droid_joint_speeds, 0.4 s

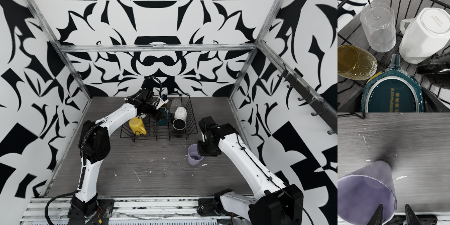R joints 17 74 62 -73 2 17, 217 -246 136, 10 -1 -100, -1 -100 0, 33. L joints -28 130 112 -34 21 21, 490 -21 120, 35 -58 -74, -83 -55 4, 75. Camera -52 -56 802, 62 -1 -78, -1 -100 1

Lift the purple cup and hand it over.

[0.00, 0.01, -0.10, 0.11, 0.00, 0.00, 0.64, 0.00, 0.01, -0.11, 0.12, 0.00, 0.01, 0.44]
